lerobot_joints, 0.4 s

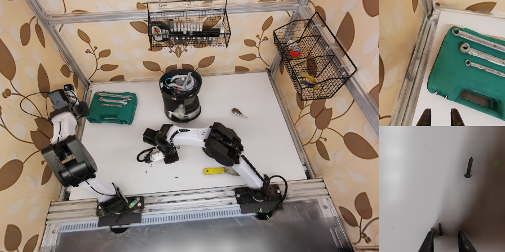R joints 62 129 99 -60 1 -41, 199 76 17, 1 0 -100, 97 23 1, 25. L joints 25 95 73 -25 11 11, 424 474 173, 69 13 -71, 18 -98 -1, 19. Camera -190 -1 956, 52 -2 -86, -8 -100 -2
{"right_j1.pos": 61.6, "right_j2.pos": 129.2, "right_j3.pos": 99.5, "right_j4.pos": -60.5, "right_j5.pos": 0.7, "right_j6.pos": -40.8, "right_grip.pos": 27, "left_j1.pos": 24.7, "left_j2.pos": 94.6, "left_j3.pos": 72.7, "left_j4.pos": -24.9, "left_j5.pos": 10.9, "left_j6.pos": 10.9, "left_grip.pos": 21}

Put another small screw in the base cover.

{"right_j1.pos": 61.8, "right_j2.pos": 129.0, "right_j3.pos": 98.7, "right_j4.pos": -59.5, "right_j5.pos": 0.3, "right_j6.pos": -40.4, "right_grip.pos": 27, "left_j1.pos": 24.7, "left_j2.pos": 94.6, "left_j3.pos": 72.7, "left_j4.pos": -24.9, "left_j5.pos": 10.9, "left_j6.pos": 10.9, "left_grip.pos": 20}
